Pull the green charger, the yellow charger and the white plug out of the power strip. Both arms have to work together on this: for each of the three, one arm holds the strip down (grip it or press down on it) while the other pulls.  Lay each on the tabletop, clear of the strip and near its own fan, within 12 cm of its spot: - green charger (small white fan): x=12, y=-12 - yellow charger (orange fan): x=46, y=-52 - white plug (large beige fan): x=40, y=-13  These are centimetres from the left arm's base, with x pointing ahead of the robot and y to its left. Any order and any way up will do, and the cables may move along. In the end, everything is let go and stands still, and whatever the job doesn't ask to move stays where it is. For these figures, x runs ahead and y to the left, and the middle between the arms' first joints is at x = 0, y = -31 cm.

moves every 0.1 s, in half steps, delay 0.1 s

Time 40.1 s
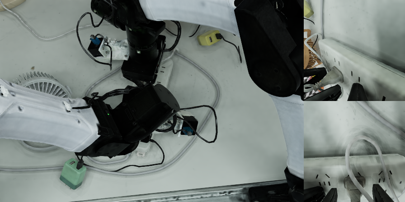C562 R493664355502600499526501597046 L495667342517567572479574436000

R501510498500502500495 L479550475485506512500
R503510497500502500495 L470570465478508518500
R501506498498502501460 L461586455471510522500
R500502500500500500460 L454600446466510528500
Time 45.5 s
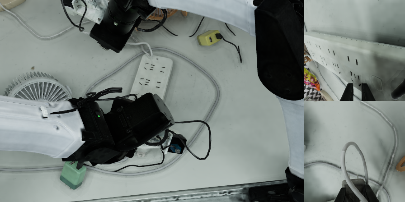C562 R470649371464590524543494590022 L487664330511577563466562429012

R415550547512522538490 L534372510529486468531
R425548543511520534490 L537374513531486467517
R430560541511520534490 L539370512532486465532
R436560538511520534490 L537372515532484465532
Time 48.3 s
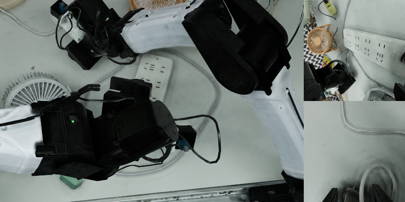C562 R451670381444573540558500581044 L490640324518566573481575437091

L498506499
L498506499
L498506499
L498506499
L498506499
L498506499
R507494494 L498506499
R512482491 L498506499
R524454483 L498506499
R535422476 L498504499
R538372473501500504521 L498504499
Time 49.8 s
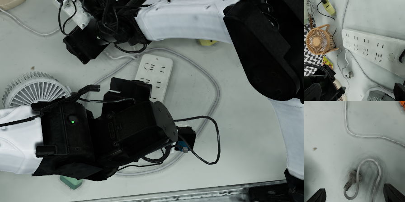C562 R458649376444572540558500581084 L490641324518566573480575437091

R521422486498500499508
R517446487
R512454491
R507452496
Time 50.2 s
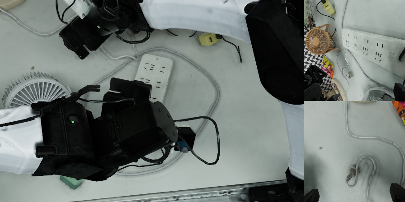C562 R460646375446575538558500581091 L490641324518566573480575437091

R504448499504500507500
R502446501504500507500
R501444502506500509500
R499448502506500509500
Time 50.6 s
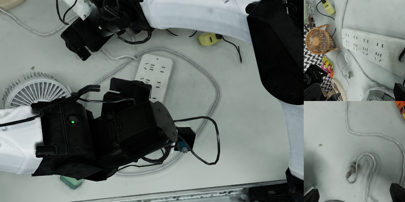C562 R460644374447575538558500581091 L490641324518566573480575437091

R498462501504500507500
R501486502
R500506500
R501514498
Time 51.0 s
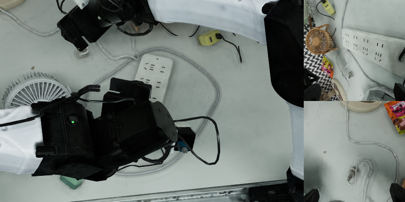C562 R460638375444572541558500581091 L490641324518566573480575437091

R501514498
R499512498
R499512498
R499512498
R499512498
R500512500
R502512499
R502512499
R502512499
R502510499
R502512499
R502510499
R500510500
R500506500
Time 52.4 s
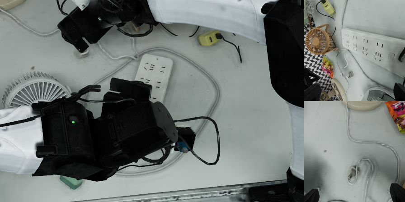C562 R460639374444573540558500581091 L490641324517566573480575437091

hold
hold
hold
hold
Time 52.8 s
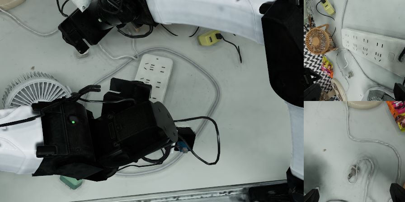C562 R460639374444573539558500581092 L490641324517566573480575437091

done
